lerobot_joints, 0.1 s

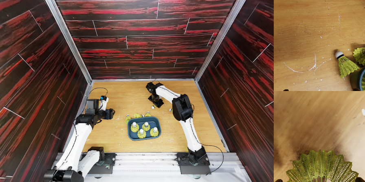R joints 28 137 115 -66 10 78, 424 -108 32, 9 -14 -99, -76 -64 2, 79. L joints -2 54 46 -42 15 0, 267 252 185, 59 -29 -75, -20 -96 20, 64. Camera -118 45 884, 63 2 -77, 0 -100 -2
{"right_j1.pos": 27.7, "right_j2.pos": 137.2, "right_j3.pos": 114.6, "right_j4.pos": -65.9, "right_j5.pos": 9.8, "right_j6.pos": 78.1, "right_grip.pos": 89, "left_j1.pos": -1.9, "left_j2.pos": 54.5, "left_j3.pos": 45.5, "left_j4.pos": -42.0, "left_j5.pos": 15.2, "left_j6.pos": 0.3, "left_grip.pos": 73}

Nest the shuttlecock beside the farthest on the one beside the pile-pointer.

{"right_j1.pos": 27.3, "right_j2.pos": 137.4, "right_j3.pos": 112.6, "right_j4.pos": -63.9, "right_j5.pos": 9.2, "right_j6.pos": 77.7, "right_grip.pos": 84, "left_j1.pos": -1.9, "left_j2.pos": 54.5, "left_j3.pos": 45.5, "left_j4.pos": -42.0, "left_j5.pos": 15.2, "left_j6.pos": 0.3, "left_grip.pos": 72}
